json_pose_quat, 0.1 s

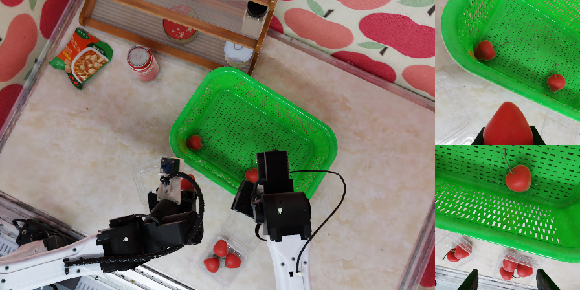R 322 -88 150, -8 16 -98, 6 -98 -17, 54. L 288 54 144, 58 -9 -81, 27 -92 29, 37. Camera 335 -3 966, 9 4 -100, 43 -90 0
{"right": {"position": [0.322, -0.088, 0.150], "rotation": [0.084, -0.995, -0.031, 0.040], "gripper": 0.054}, "left": {"position": [0.288, 0.054, 0.144], "rotation": [0.102, 0.935, 0.174, 0.292], "gripper": 0.037}}

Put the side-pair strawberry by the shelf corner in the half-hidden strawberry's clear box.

{"right": {"position": [0.357, -0.094, 0.134], "rotation": [0.052, -0.996, 0.044, 0.061], "gripper": 0.055}, "left": {"position": [0.238, 0.065, 0.125], "rotation": [0.075, 0.954, 0.190, 0.219], "gripper": 0.035}}
